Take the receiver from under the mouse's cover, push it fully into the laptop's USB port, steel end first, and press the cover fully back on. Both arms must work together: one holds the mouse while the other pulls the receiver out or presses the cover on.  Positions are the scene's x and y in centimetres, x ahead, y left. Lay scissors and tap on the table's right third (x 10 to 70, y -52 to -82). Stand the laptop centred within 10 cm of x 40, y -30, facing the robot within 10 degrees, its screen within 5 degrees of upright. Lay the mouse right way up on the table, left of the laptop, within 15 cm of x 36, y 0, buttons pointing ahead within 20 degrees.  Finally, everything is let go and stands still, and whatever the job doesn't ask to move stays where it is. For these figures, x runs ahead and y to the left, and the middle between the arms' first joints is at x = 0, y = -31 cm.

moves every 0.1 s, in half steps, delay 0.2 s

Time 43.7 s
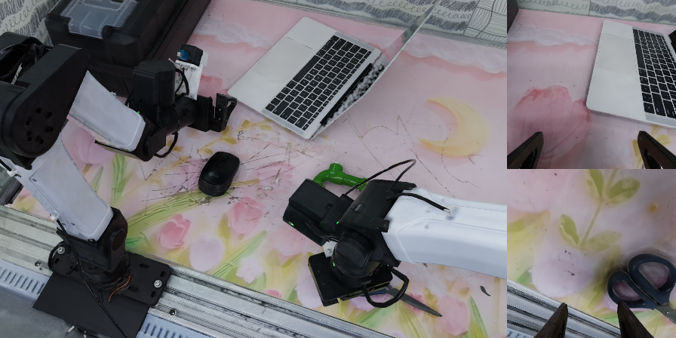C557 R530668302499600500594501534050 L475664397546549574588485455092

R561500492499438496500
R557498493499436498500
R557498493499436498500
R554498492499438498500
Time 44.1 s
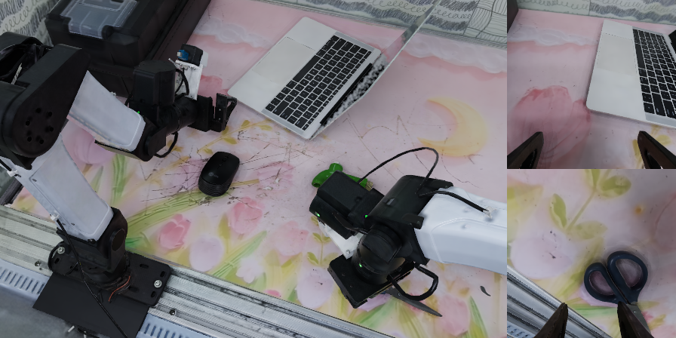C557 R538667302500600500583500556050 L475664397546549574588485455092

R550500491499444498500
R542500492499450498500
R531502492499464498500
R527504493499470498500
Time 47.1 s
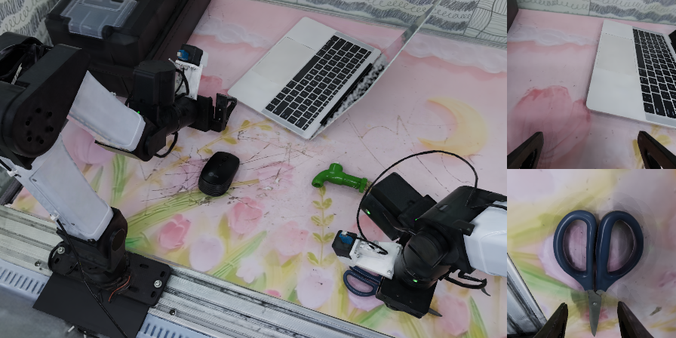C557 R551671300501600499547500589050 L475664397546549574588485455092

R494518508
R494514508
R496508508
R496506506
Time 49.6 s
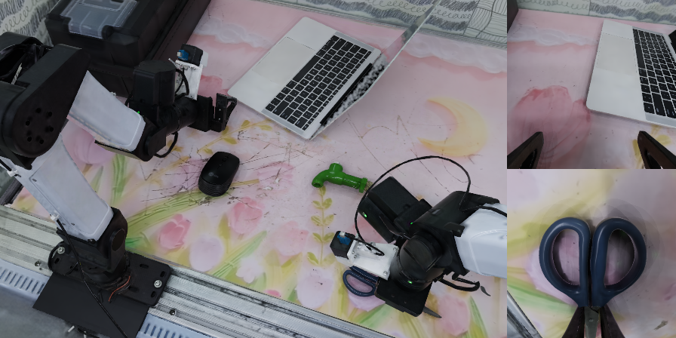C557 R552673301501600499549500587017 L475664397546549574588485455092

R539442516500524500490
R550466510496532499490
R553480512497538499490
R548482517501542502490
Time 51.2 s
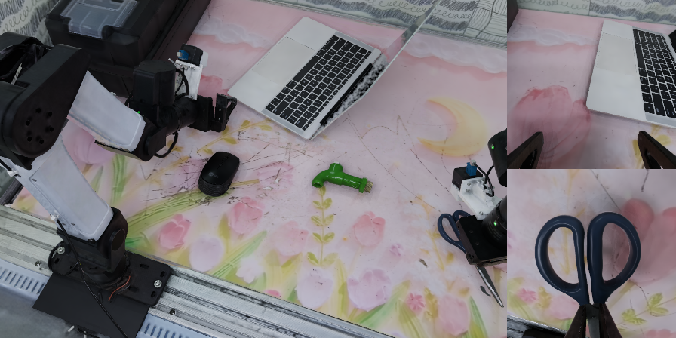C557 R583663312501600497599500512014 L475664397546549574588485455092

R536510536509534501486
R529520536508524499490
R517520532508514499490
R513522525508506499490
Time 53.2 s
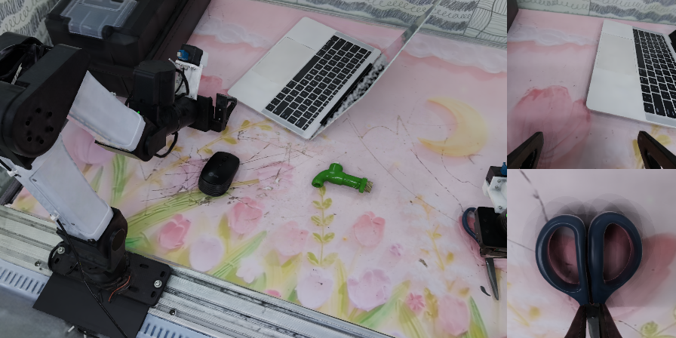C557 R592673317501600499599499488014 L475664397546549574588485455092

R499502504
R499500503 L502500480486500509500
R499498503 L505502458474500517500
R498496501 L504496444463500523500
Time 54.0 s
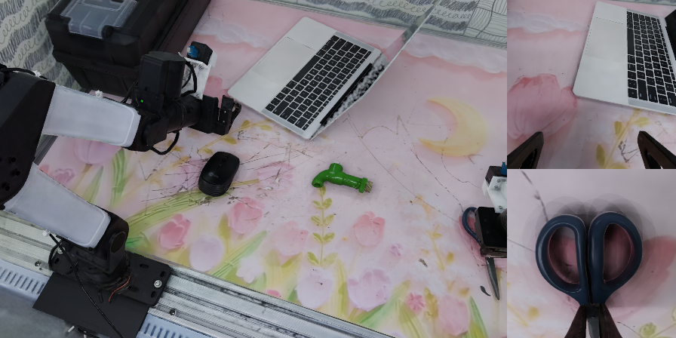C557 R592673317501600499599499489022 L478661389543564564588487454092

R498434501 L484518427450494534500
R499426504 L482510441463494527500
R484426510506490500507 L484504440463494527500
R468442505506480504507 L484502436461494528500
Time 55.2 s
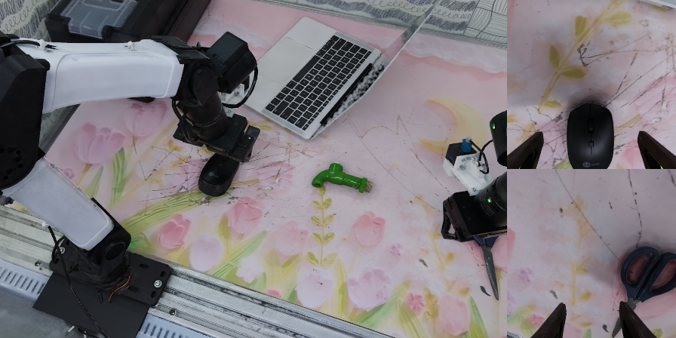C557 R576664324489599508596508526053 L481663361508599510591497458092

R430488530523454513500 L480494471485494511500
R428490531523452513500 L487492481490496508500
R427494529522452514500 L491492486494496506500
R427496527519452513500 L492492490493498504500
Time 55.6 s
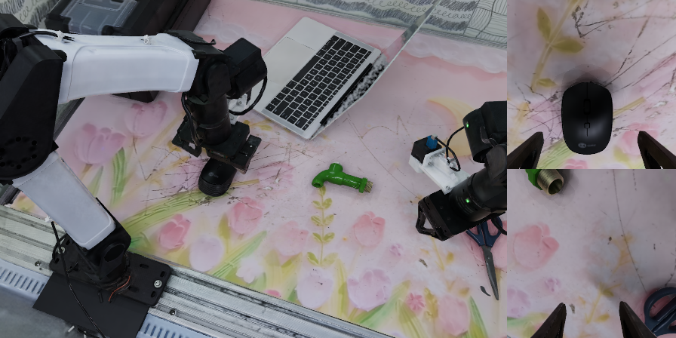C557 R566664328481597515587509549053 L479664357502600502592499460092

R428496531519452513500 L495494491495498504500
R427492535522452514500 L496496493
R431488551522452514500 L496500495
R431480566524452515500
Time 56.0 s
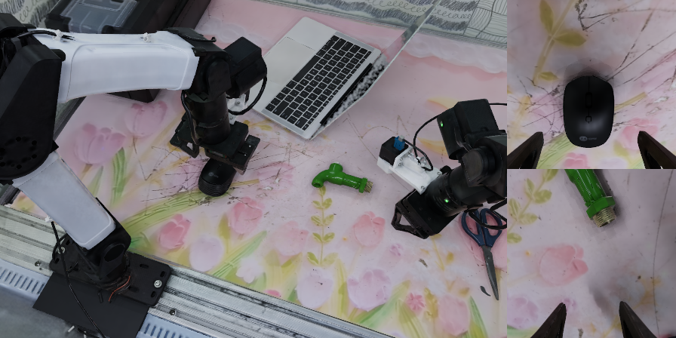C557 R556666331472595515572510569053 L478663356500600500592500461092

R435474577527454516500
R442474572526458514500
R450474564522462514500
R462476543516474509500
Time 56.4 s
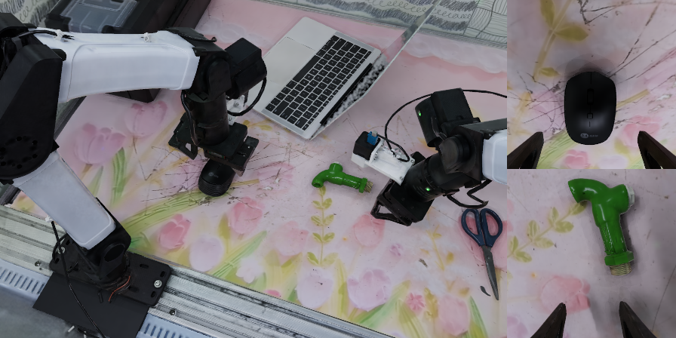C557 R548667340463592515555508583053 L478663356499600499592501461092

R467476534513478508500
R470478529511480507500
R470478531509482508500
R472480529509484508500
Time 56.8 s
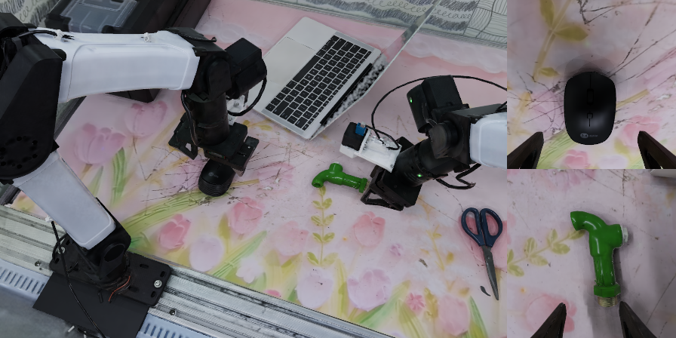C557 R545666346459590516544504590053 L478663356499600499592501461092

R474480522507484508500
R475480521506486506500
R475478521506486506500
R475478521506488506500
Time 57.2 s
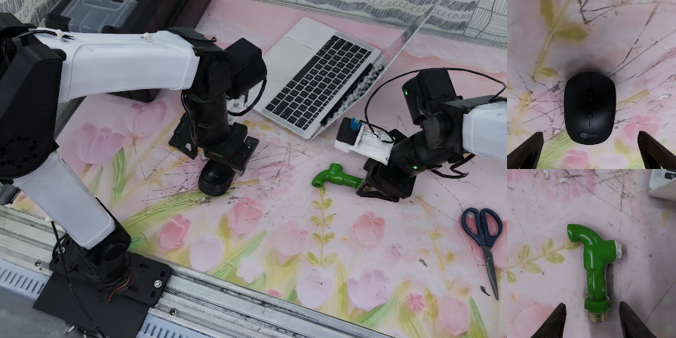C557 R543666349456589515538503592053 L478663356499600499592501461092

R479480513504490505500
R481482506504494505500
R484482501501496504500
R485482501
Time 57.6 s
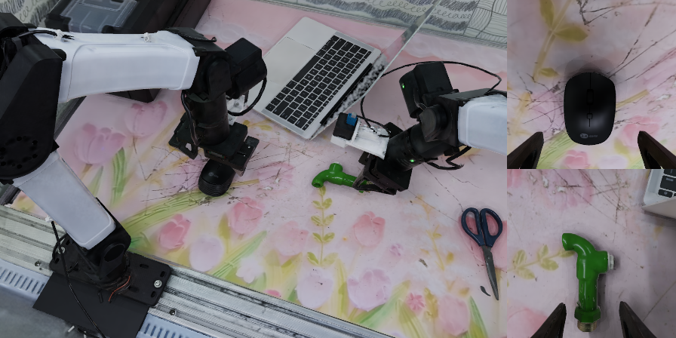C557 R542666352455588516534501594053 L478663356499600499592500461092

R485482501
R485482501
R487484500
R492488501
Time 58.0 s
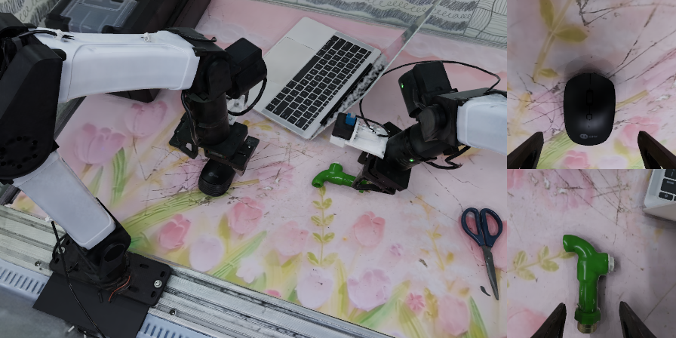C557 R541665352454588515533501594053 L478663356499600499592500461092

R497492499
R500494500
R500494500
R501494502
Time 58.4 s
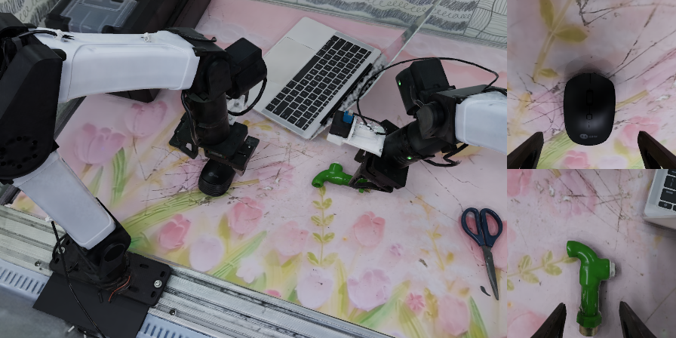C557 R540665352453587515533501595053 L478663356499600499592500461092

R501496502
R501496502
R501496502
R501496502
R501496502
R501496502
R501496502
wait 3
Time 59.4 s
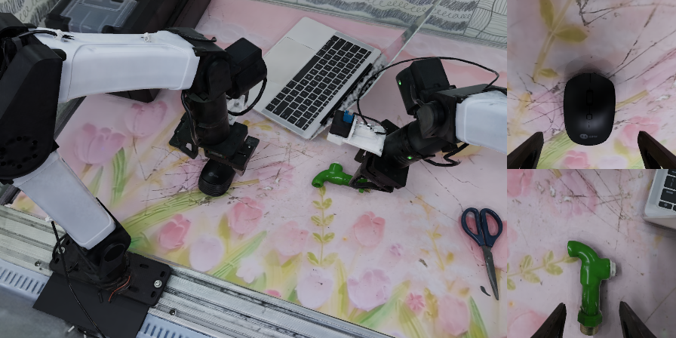C557 R540664352453587515533501594053 L478663356499600499592500461092

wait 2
R496512499 L500516500500502500500
R489522499500502500500 L498528501500504500500
R487530498 L496536499
R490532495 L490534495499506503500
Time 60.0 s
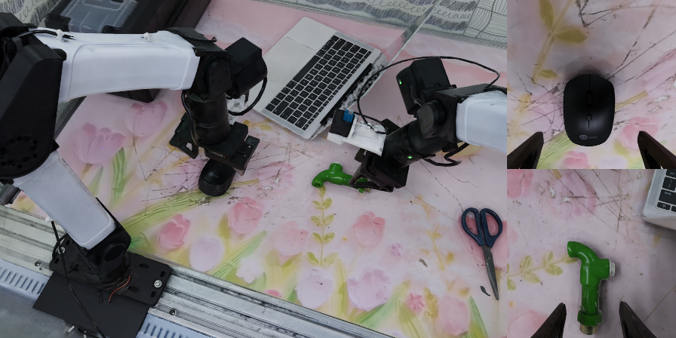C557 R539664352453587516533501594053 L479663357500600500592500461092

R495540491 L490532495
R500542494 L492530496
R501546491 L490532495
R503550490495502498500 L489532493
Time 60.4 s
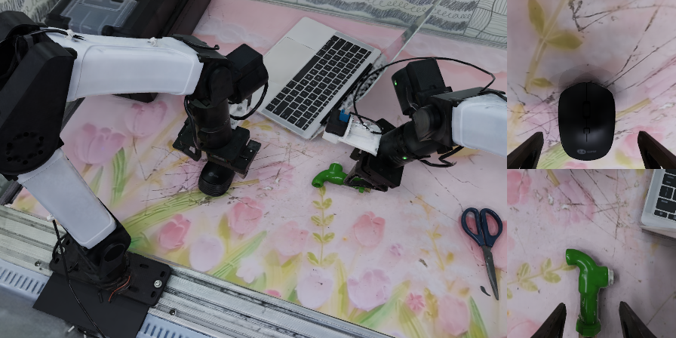C557 R538664353452586518534499594053 L479667357500600500591500459092

R502554489492502496500 L489530493
R504554488492502496500 L489530493
R502548489492500496500 L489524493
R502542489492500496500 L489518491
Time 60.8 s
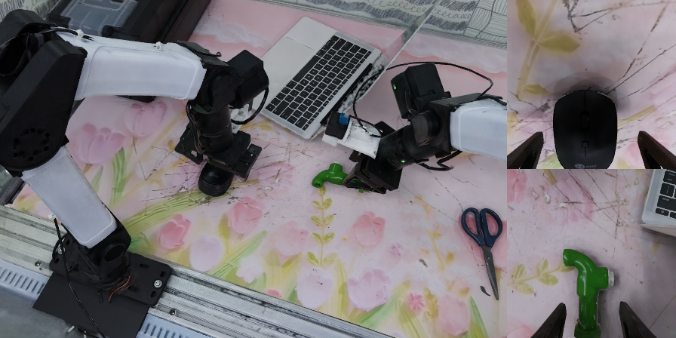C557 R537666353452586519534499594053 L479670357500600500591500458092

R502538489492500496500 L489514493
R504538486492500496500 L487512492
R504538486492500496500 L486512490
R504538486492500496500 L486512490
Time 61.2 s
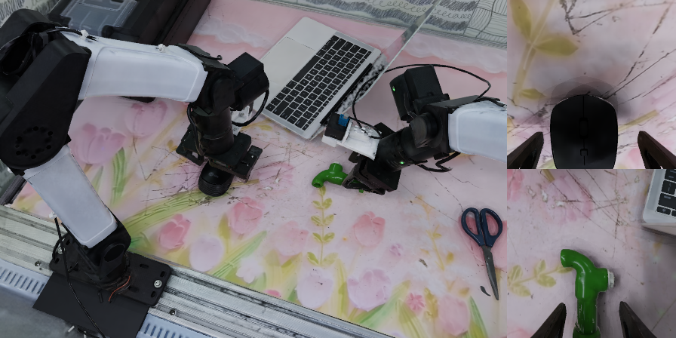C557 R537667354452585519535498594053 L480671357501600501591500458092

R504532486492500496500 L489510491
R502518493 L492506496
R502506499 L495504498
L497502499
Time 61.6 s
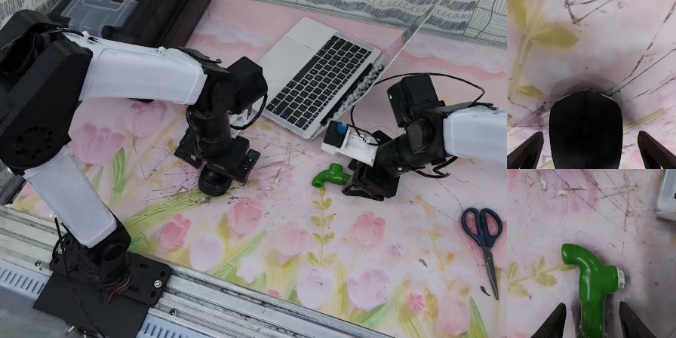C557 R538672351453587516534502594053 L478672356500600499591500458092

hold
hold
hold
hold
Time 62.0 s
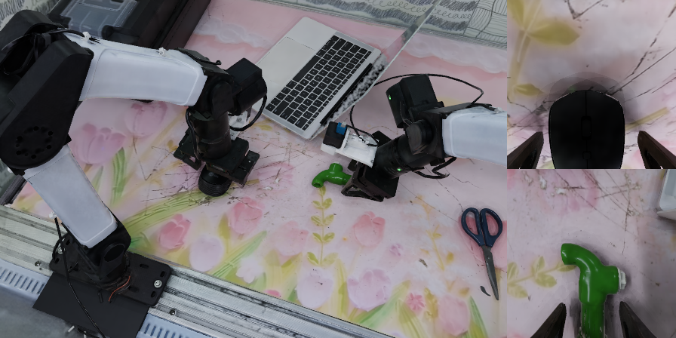C557 R538672352453587516534501594053 L478672356499600499591500458092

R500502500500500500460 L501498502500498500460
R499502498500500500460 L501498502500498500460
R500500500500500500474 L501498502500498500471
R500500500500500500487 L500496500500498500487
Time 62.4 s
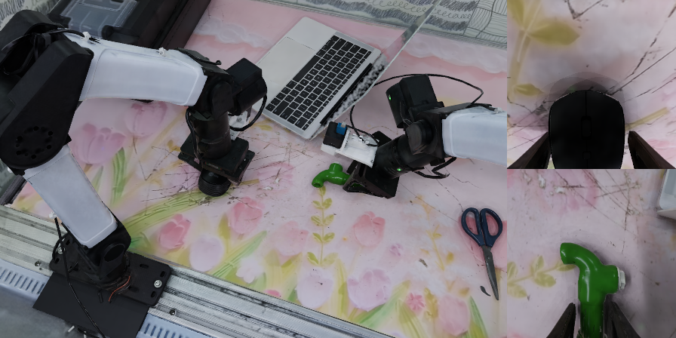C557 R538672352453587516534501594023 L478672356499600499591500458057

R500500500500500500487 L501496502500500500488
R500500500500500500487 L501496502500500500488
L501496502
L501496502
L500496500
L500496500
L500496500
L501496502
L503496501
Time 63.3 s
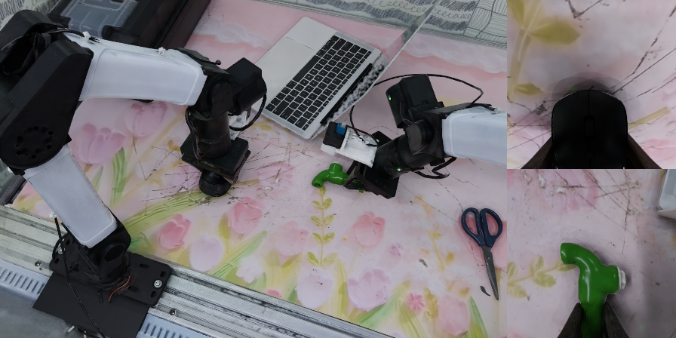C557 R538672352453587516535501594022 L478672355499600499591500458057

L503496501
hold
hold
hold
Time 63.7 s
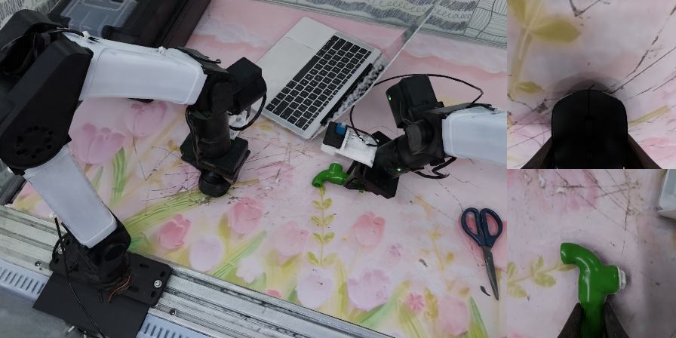C557 R538672352453587516535501594022 L478672355499600498591500458057

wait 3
R507472496 L503494501
R514442491 L503490501
R516436490 L503488501
R534426482503506501490 L501482502
R552424480507510502490 L501476502
R552438480507510502490 L500476500
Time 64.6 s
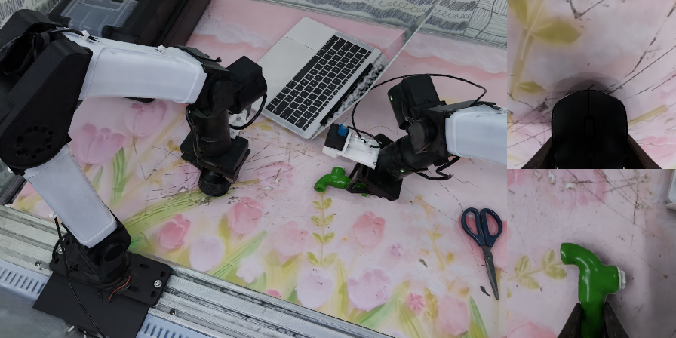C557 R539669349454588513535504594022 L478671356499600498591500458057

R560460465504510501490 L500466500
R563478455503512501490 L497458497
R572484446503514501490 L497448497
R552476466505510502490 L496460495
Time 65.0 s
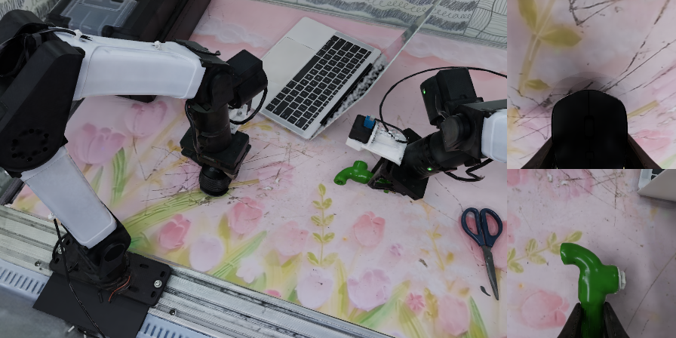C557 R549664344456588518543503590022 L478667356499600499591500458057

R550472472507508502490 L497464491497500497490
R553476469507508502490 L498464488494500494490
R567482454505512502490 L502458489493500492490
R549480464506508504490 L504464492495498491490
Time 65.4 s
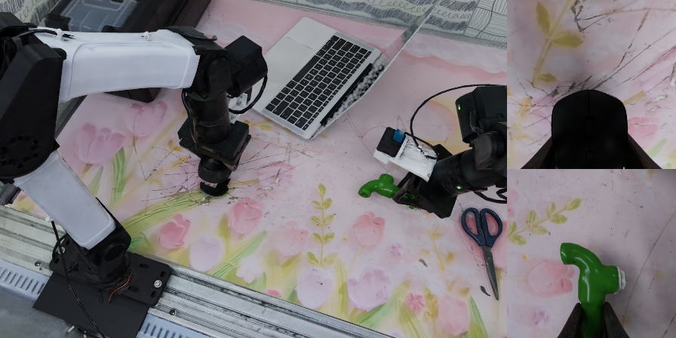C557 R559663338458588522551502586022 L479662356500600499591499458057

R545478464506506504490 L509470489493500485490
R546478461506506506490 L511476483489500480490
R559480450506510506490 L518474483488500472490
R542480462506506504490 L517478488490500478490
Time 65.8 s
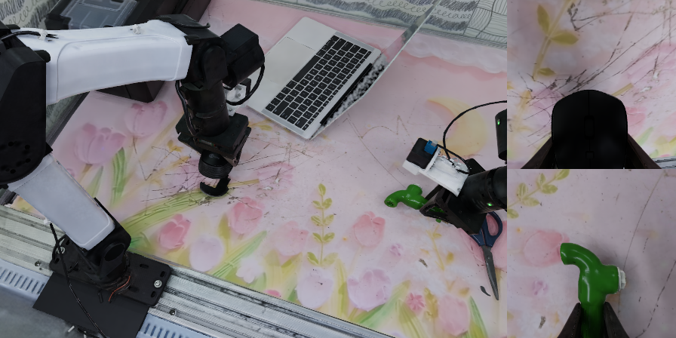C557 R569663332461589526558502581022 L480657355506600496591493459057

R538480462506504504490 L521480487489500474490
R543482460506504506490 L525482485488502472490
R558484448504510507490 L528478484488500466490
R540484461506506504490 L523480488491502473490
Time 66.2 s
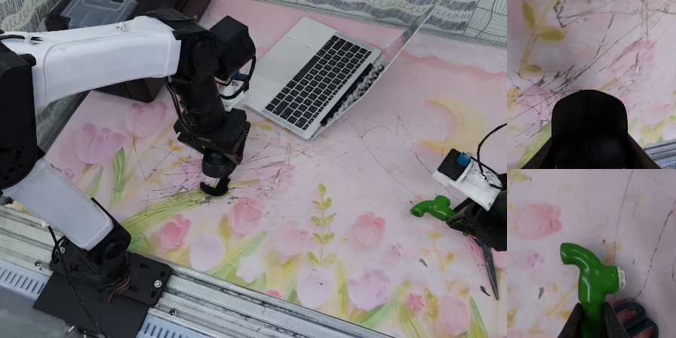C557 R579663327464588530565501576022 L482654354517598491590481462057

R533482461506502506490 L525482485490502472490
R536484458506504506490 L526486483488502470490
R555484450506510506490 L530482481488502464490
R533484461506504504490 L524486483490502472490
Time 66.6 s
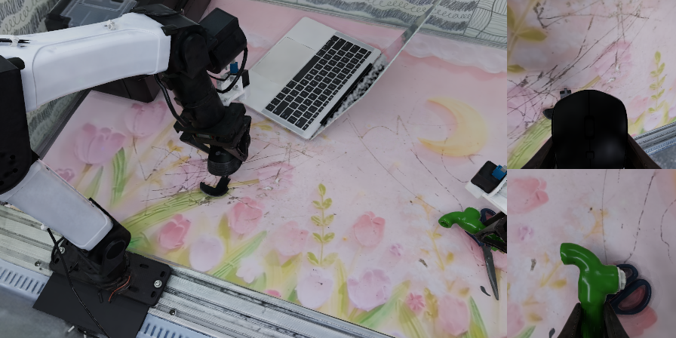C557 R590663321467588533572501570022 L485651353529595487587468464057

R531482462506500506490 L525486481490502470490
R535482461506502506490 L528484482489502468490
R553482452506508506490 L529482480488502464490
R536482469508504504490 L524486483490502470490
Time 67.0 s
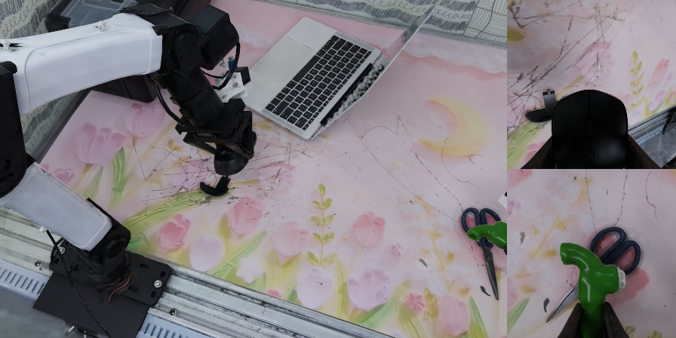C557 R599663313470588536577501564022 L488649352541590483583456466057

R537480473508502504490 L528484484489502468490
R545478470510504503490 L530482483488502466490
R563478462508510504490 L532478483487502462490
R542478475510504503490 L526480485492502469490
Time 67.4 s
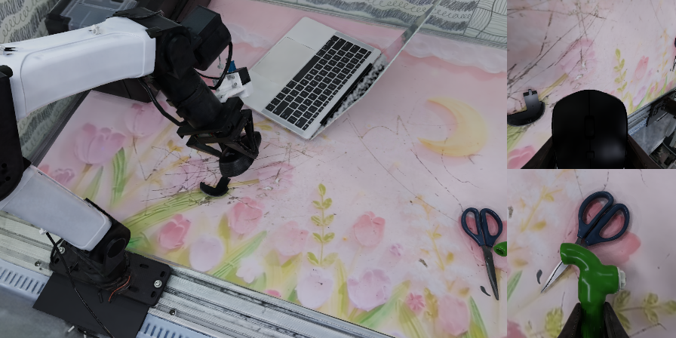C557 R608664307472589537582501557022 L491647350552583479577444470057

R535488478508500504490 L532474481489502461490
R535502473508502504490 L537470479485500455490
R534518476508502504490 L543464477479498446490
R526526485507500502490 L547458478478498442490
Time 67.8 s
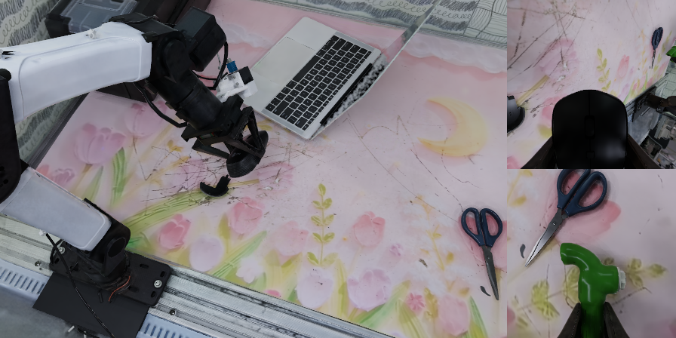C557 R617665301474588539585502552022 L494645348563574475569433473057

R515522499508496499490 L549452477479500439490
R507520502508496499490 L550448479481500437490
R499516503508496499490 L550444481480500435490
R497512503506498500490 L549442481482500434490
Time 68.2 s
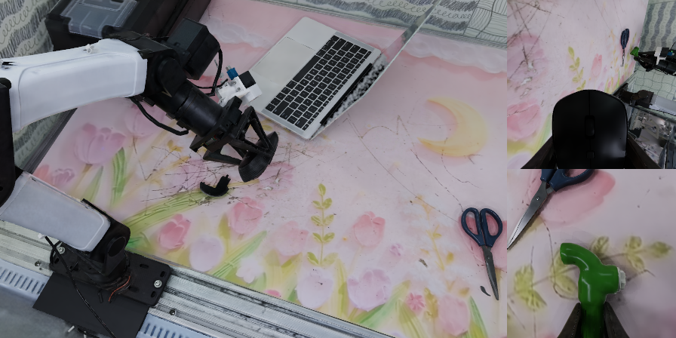C557 R621671299474588540586502552022 L499642345578555471552416483057

R497506503506498500490 L538448487487502449490
R499506503 L536446488490502451490
R498506501 L534444488492504452490
R497506499 L530450481493506454490
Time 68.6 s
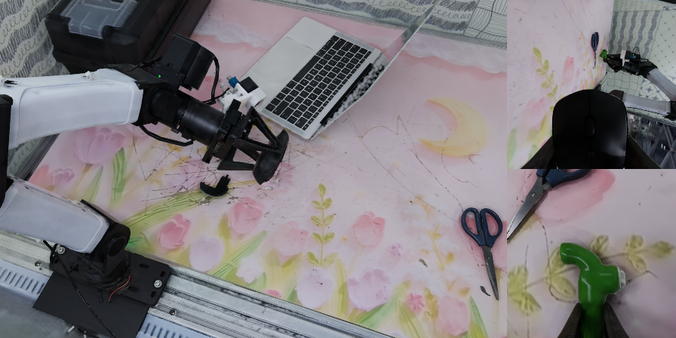C557 R621671299474587542586501551022 L504638344589534471534406494057

R497506499 L523452486498506463490
R497506499 L520450491501506466490
R496506499 L518456490502506468490
R496506499 L516464484500508468490
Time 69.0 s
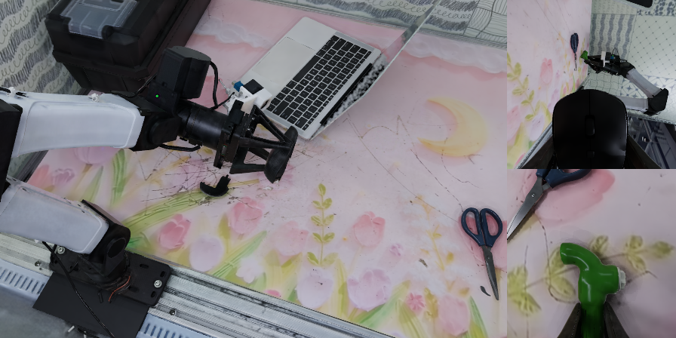C557 R621671299474587542586501551022 L508635343594519471520402500057

R496506499 L517468482499508471490
R496504499 L515464482500506470490
R496504499 L509464484506506473490
R496504499 L504468486507504478490
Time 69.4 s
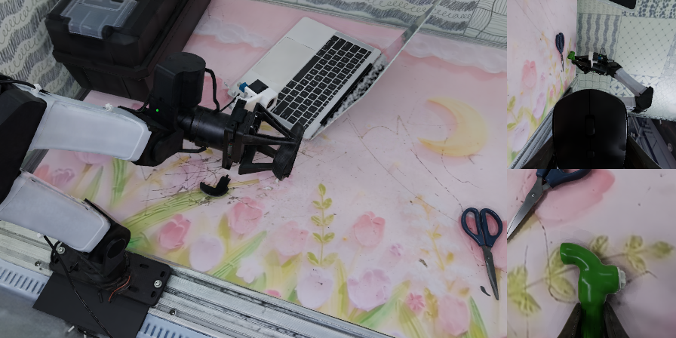C557 R621671299474587542586501551022 L511633342595509470511401505057

R497506499 L501474489509504484490
R497506499 L498480488509504489490
R497506499 L497490486508504491490
R496506499 L497494486506504494490
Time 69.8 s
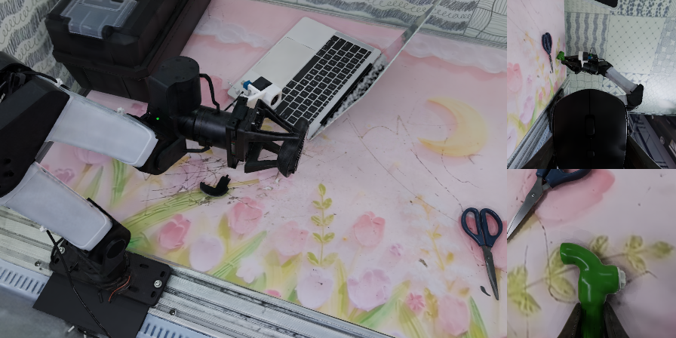C557 R621671299474587542586501551022 L512630342596503470504400505057

R496506499 L498496488507504496490
R496506499 L497498492505504496490
R496506499 L499498496
R496506499
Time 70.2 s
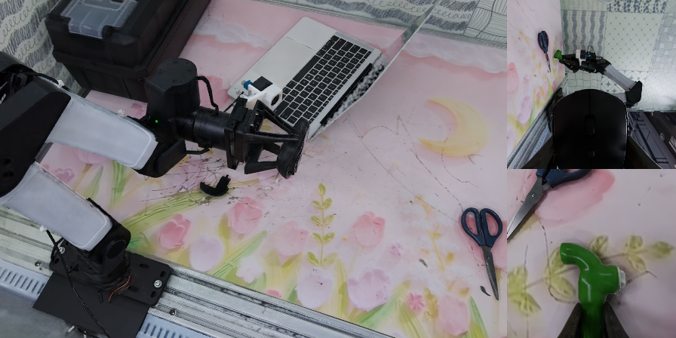C557 R621671299474587542586501551022 L511630341595501469502400503057

R496504499
R497502499
R497500499
R500498500
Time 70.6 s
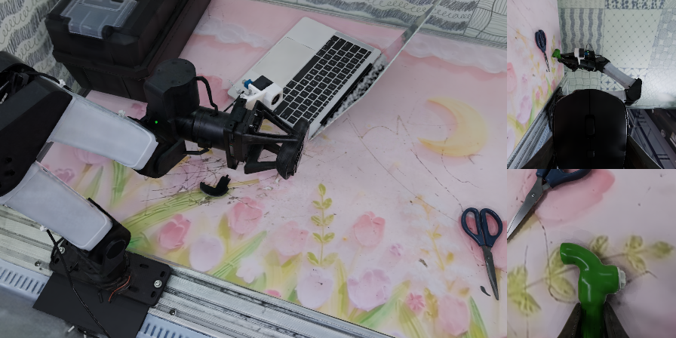C557 R621671299474587542586501551022 L511629340595500468501400502057

R503494501
R502494499503498501526
R502494499502498499526
R500494500503498501518
R500492500
R498492501
